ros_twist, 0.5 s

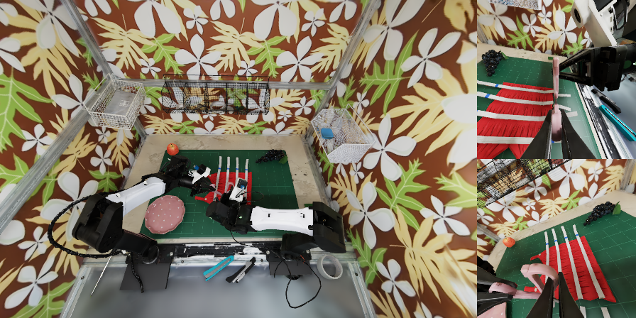R 228 -56 190, 93 0 -37, -14 -93 -35, 9. L 237 33 182, -13 -94 -32, -98 7 20, 9. Camera -119 -60 880, 60 -3 -80, -2 -100 2

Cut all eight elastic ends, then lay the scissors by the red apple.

right_twist: {linear: {x: -0.001, y: 0.000, z: 0.000}, angular: {x: 0.00, y: 0.01, z: 0.01}}
right_gripper: {position: 0.000}
left_twist: {linear: {x: 0.000, y: 0.000, z: 0.001}, angular: {x: 0.00, y: 0.00, z: 0.00}}
left_gripper: {position: 0.000}
